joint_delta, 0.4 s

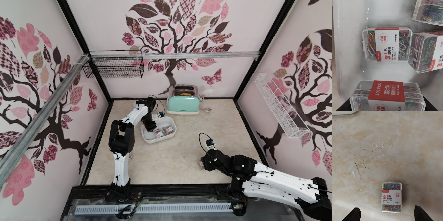R joints 62 45 37 -53 24 40, 151 -163 138, 56 20 -80, 29 -96 -3, 64. L joints -17 120 101 -69 -2 42, 396 187 91, 6 4 -100, -86 -51 -7, 69. Camera -128 62 886, 65 0 -76, -2 -100 -1

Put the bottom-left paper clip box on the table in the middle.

R497495495491497498499 L410430486446508392489
